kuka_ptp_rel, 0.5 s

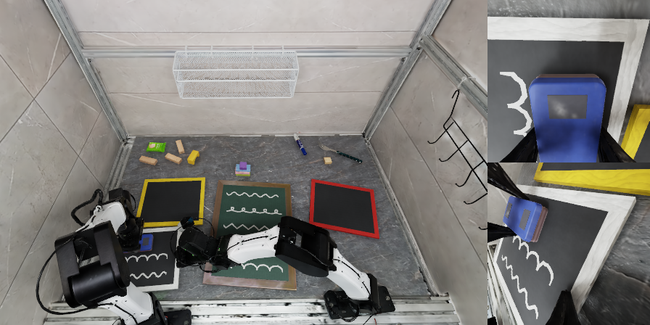R joints 70 133 84 7 0 54, 204 253 21, 26 71 -66, 36 -70 -61, 0. L joints 16 94 51 -45 -6 -73, 258 399 29, 0 11 -99, 100 0 0, 53. Camera -111 69 898, 62 -7 -78, -11 -99 1

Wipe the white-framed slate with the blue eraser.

R: PTP_REL {A1 -0.02, A2 -0.09, A3 -0.18, A4 0.09, A5 -0.01, A6 -0.01}
L: PTP_REL {A1 -1.87, A2 -4.18, A3 -0.07, A4 -1.10, A5 -0.80, A6 -2.12}
L: GRIP(38.6)
